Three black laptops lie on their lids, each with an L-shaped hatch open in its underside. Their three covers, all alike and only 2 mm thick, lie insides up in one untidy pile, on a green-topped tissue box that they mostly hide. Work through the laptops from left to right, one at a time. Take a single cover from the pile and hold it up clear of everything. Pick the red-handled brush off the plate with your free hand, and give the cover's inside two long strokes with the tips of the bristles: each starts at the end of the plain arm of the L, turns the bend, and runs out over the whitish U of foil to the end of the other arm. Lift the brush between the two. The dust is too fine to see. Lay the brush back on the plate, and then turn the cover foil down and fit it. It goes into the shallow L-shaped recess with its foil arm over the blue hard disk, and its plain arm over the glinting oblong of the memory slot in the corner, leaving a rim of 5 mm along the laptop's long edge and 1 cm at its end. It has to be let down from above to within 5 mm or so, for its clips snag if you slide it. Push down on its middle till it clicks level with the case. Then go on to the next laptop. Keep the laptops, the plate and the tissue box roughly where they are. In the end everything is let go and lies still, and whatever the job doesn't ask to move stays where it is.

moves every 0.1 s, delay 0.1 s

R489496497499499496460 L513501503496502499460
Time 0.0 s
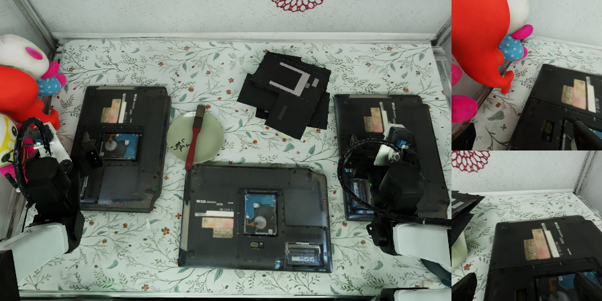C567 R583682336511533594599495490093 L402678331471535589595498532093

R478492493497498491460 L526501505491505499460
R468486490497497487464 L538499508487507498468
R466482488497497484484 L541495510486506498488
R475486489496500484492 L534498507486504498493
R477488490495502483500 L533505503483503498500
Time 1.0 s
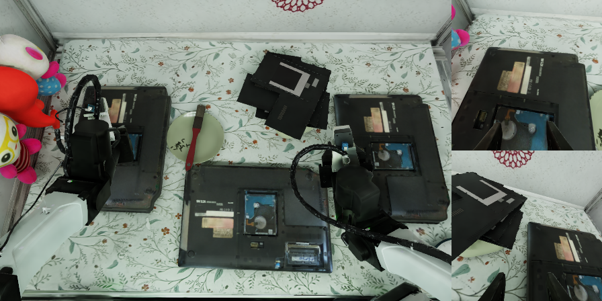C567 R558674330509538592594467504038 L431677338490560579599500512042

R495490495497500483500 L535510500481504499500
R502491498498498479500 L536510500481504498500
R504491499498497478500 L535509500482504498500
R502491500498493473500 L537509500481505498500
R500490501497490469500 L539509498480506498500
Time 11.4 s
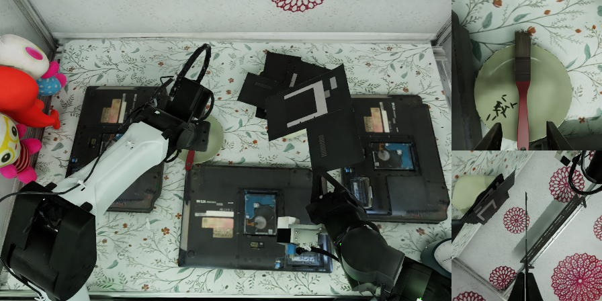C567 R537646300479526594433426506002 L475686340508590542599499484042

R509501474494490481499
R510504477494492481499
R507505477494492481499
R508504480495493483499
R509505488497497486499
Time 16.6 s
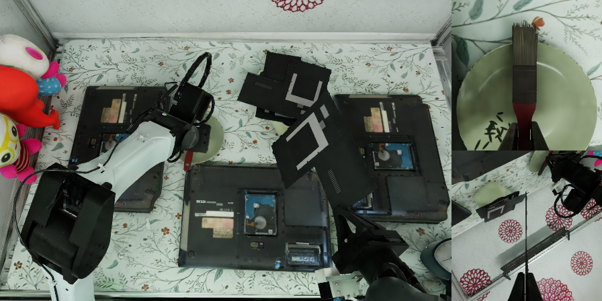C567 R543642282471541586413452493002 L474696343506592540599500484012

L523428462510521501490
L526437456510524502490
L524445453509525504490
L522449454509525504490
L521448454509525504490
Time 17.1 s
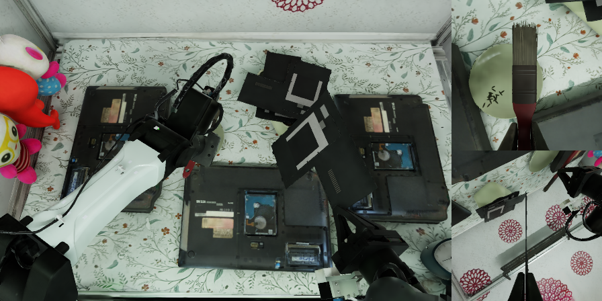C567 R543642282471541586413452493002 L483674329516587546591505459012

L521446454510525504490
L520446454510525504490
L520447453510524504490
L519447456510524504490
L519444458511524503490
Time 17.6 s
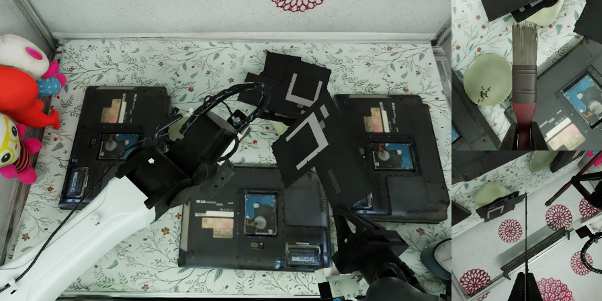C567 R543642282471541586413452493002 L493658312526585546573514433012

L518447466512524502490
L516452472512523502490
L516460479512523502490
L518465483512524502490
L519467485512526501490
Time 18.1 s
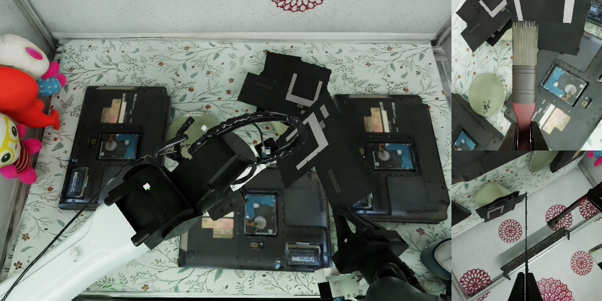C567 R543642282471541586413452493002 L501646302535582545549525416012

L521467486512526500490
L523467486511527499490
L525467485511528499490
L526469484510528500490
L526472483510528501490
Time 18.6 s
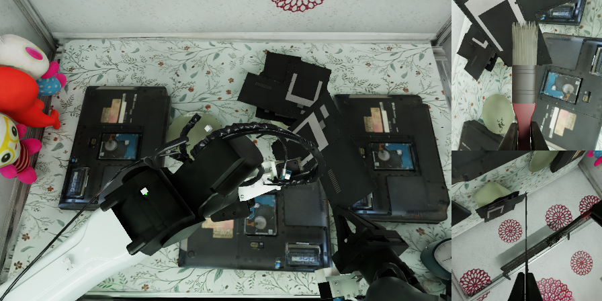C567 R543642282471541586413452493002 L508640299544579542521536409012

L525474483509528501490
L524475482509528501490
L522475483508526500490
L520476483508524499490
L514480485505517498490
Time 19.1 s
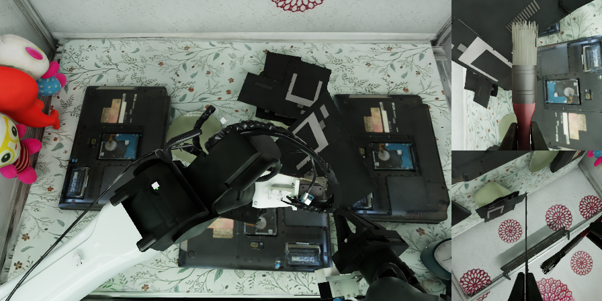C567 R543642282471541586413452493002 L516635295552578534491545411012

L510483487503511498490
L507485489502507497490
L506485491502505496490
L505485491501504496490
L505485492501503495490
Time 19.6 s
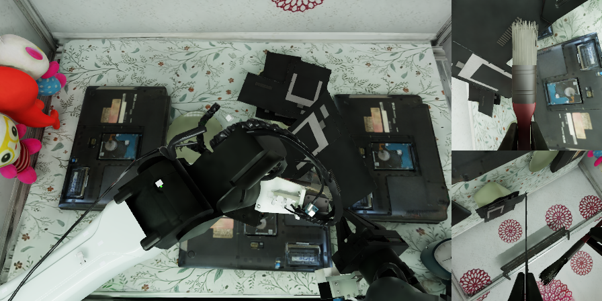C567 R543642282471541586413452493002 L518634294553579531481547414012

L505485493501502495490
L503487495501501496490
L501489498501501497490
L500490499
L499494500
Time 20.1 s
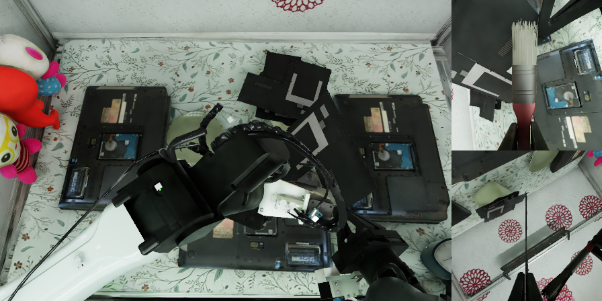C567 R543642282471541586413452493002 L520631292556577529480547414012

L498497500
L498499500
hold
hold
hold
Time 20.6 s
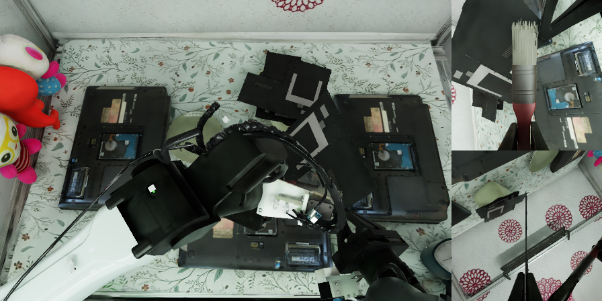C567 R543642282471541586413452493002 L520630292558576530480548415012

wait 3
L500502500
hold
hold
L508503505501500499490
L516504510503500497490
L522508511503500497490
L526513511
L524519511
L520519512500500502490
L511516519
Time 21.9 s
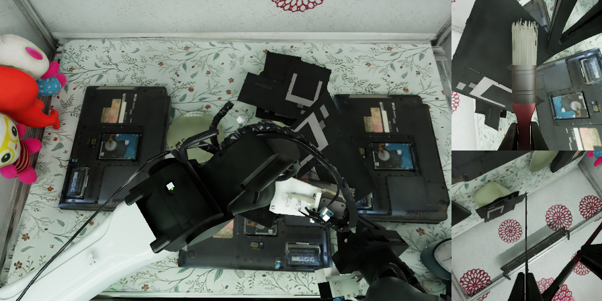C567 R543642282471541586413452494002 L525631293560574530480550416012

L506514525501500501490
R497498500 L503516533
R497498500 L500518543
R497498500 L497520550
R497498500 L495520551
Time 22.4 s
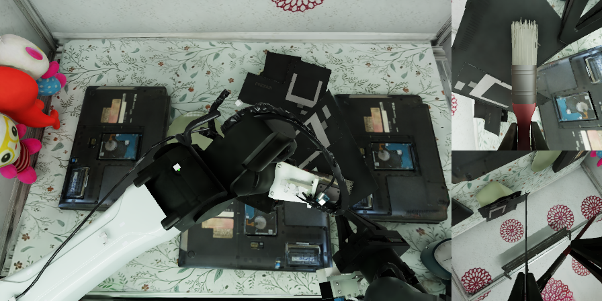C567 R544642283472542586412452494002 L526634300561574527478549416012

R497499500 L495519551
R498499500 L495518550
L495517549
L495518547502499499490
L493521540
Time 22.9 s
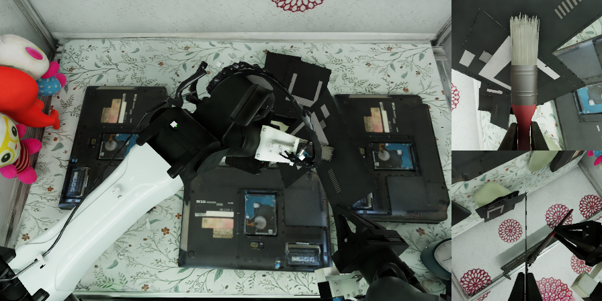C567 R543641283471541586413451493002 L521639316560574529479550416012

L491525533503499499490
R502501500 L489532520
R503502501 L487539509
R502500501 L483541501
R502498501 L481538497
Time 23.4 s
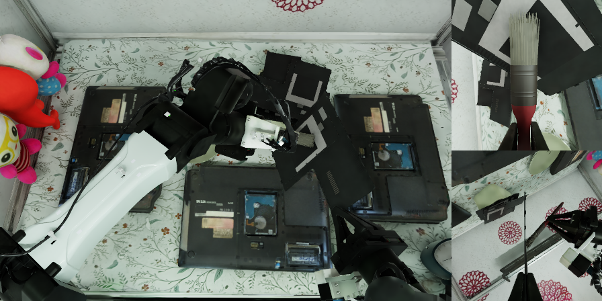C567 R543642282470542585413452493002 L516649324561573531481551416012

R501498501 L481535495
R502498502 L482532494
R502498502 L483529494501500500490
R501498502 L483528493
R501498501 L479523492499501501490
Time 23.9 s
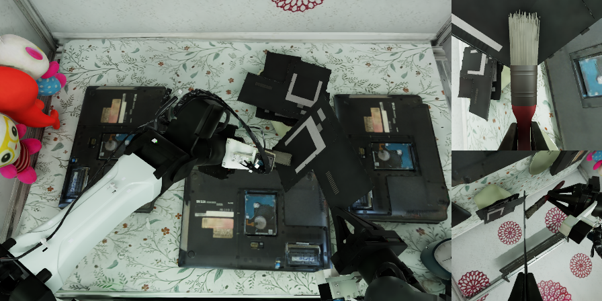C567 R543642282470542585412452493002 L508662320560574531481551416012

R501498501 L474519490
L472505488497500502490
R502502500 L473491487497499501490
R503504499 L489474481
R503506499498500497499 L503467474497498501490
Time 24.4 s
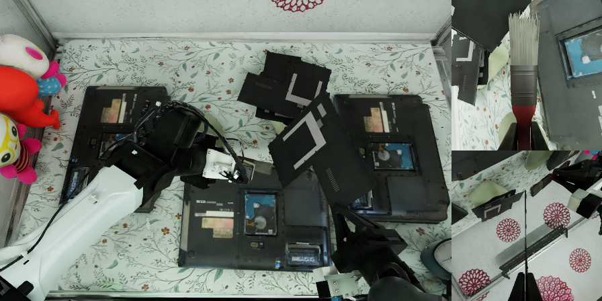C567 R542640283469539587414450493002 L498665317558575531481550415012

R503506499498500497499 L517463469496498502490
R503505499498500497499 L525458468496497502490
R501505498499499497499 L524457469497496502490
R500503499 L520459470496494503490
R500502499 L519459471497494503490
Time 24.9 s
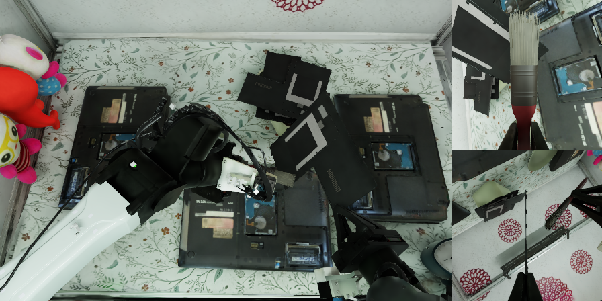C567 R543641283470541586413451493002 L508647305560575529478550416012

L520459472497494503490
L521465477498495502490
L521473482498496502490
L512492492497495503490
L504505499496495504490
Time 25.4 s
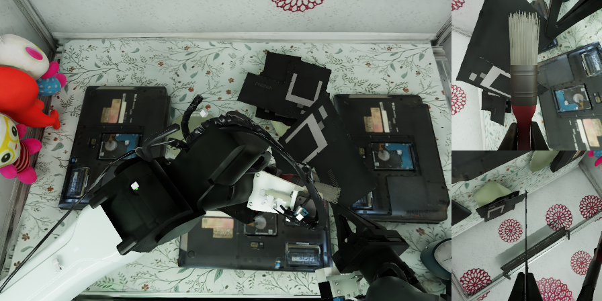C567 R543641283471541586413452493002 L519626293563571531479554418012

L498511504496495505490
L499510506497495504490
L500508506498496503490
L500506506499496502490
L501504505499497501490
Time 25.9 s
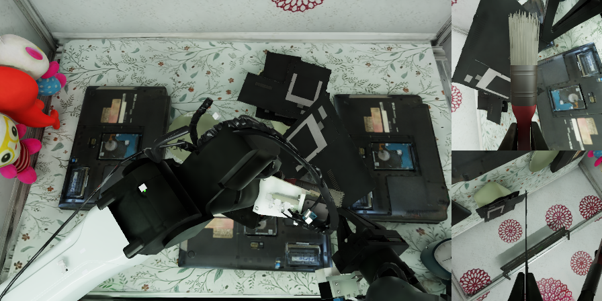C567 R543642283471541586413452493002 L520628292560574530479551417012

L501502504
L501500502
hold
hold
hold
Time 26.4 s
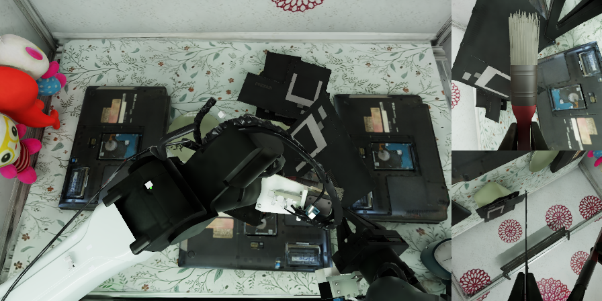C567 R543642283471541586413452493002 L520629293559575531480550416012

hold
L508504502499499499490
L515508504498497499490
L521512504498497499490
L524513504
L522509504500500498490
L518505506501501497490
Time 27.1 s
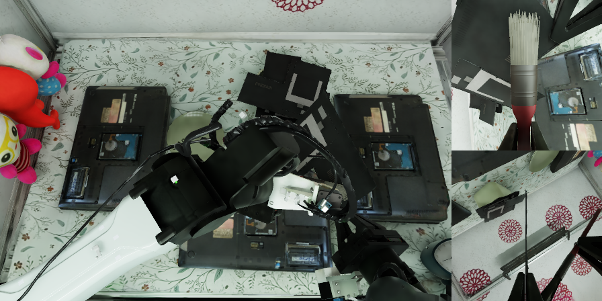C567 R543642283471541586413452493002 L524634295557577530482547413012

L511503513501502497490
L507503519502503497490
L504506529502503497490
R498499500 L500508538503502497490
R497499500 L496511542503501498490
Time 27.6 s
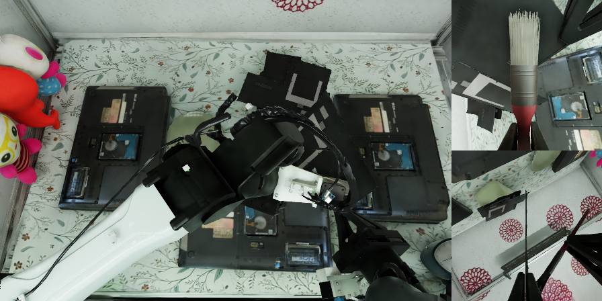C567 R544642283472541586412453494002 L526636299558577528481546413012

R498499500 L495511542503502498490
L496510540503503498490
L496510540503504498490
L495511538503504498490
L495512536503504498490
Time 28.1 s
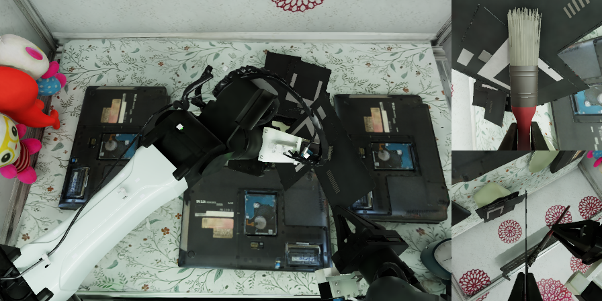C567 R543642282470541586413452493002 L521641316557576530484546413012

L493516527503504497490
L492519520504504497490
L490526507503504497490
L487530498503504498490
L484530490503504498490
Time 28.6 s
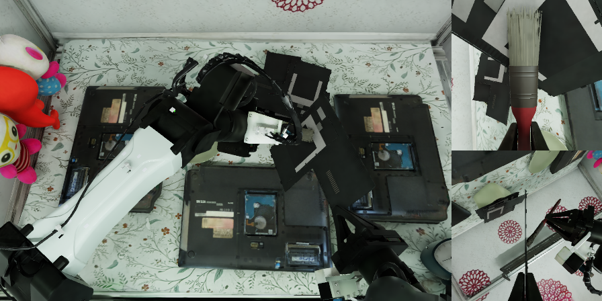C567 R543642282470542586413452493002 L516650326558575531486547413012

R500498501 L484526487504504498490
R500498501 L484523486504505497490
R500498501 L485522486503505497490
R500498501 L485521485502505498490
R501498501 L485520485502505498490
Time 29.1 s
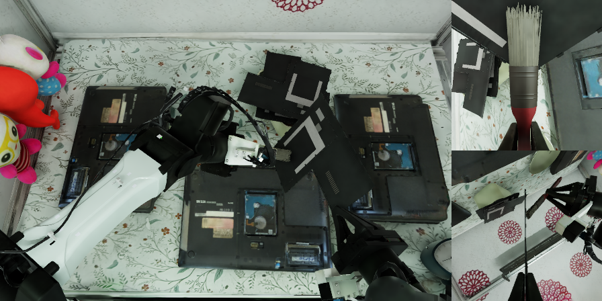C567 R543642282470542586412452493002 L508664322557576531485546413012

L491511488502505498490
L488504488502505498490
L487497489502505498490
L483497487501505498490
R502501500 L487496489501505498490
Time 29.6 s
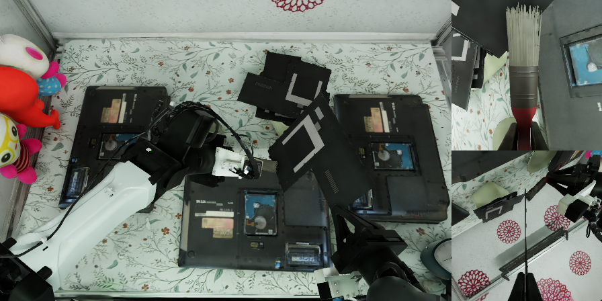C567 R542641283469541586413451492002 L502670319556577530484546413012

R502502500 L490495490501505498490
R502502500 L491496490500504498490
R502502500 L491495490500504499490
R501502499 L490495489499503499490
R501502499 L490495489499504499490
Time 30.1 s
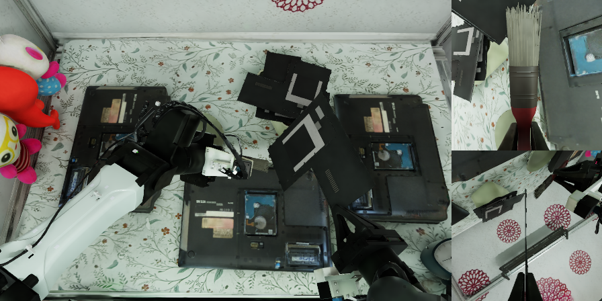C567 R543641283470540586413451492002 L497668319557576532485548413012

R501502499 L490496489499504498490
L492497489499504498490
L495499488499504499490
L498499488499504499490
L499500489499504499490
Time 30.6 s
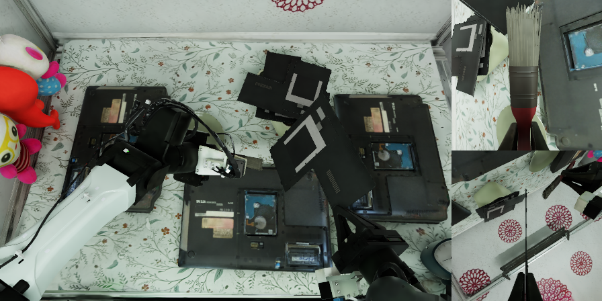C567 R543642283471541586413452493002 L495667319557576532485548413012

L499499489499504499490
L499499489499504499490
L499499491500503499490
L500500495
L500501498
